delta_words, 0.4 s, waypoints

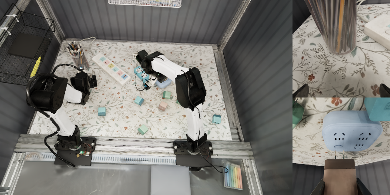R 120 792 577, 48 79 38, -63 1 78, 39. L -363 851 595, -28 44 85, 96 16 23, 95. Camera 900, 2 88 47, 100 -2 0

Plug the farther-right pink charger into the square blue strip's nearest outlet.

R right 1 down 10 away 2 tipaway 0 close 11 L right 0
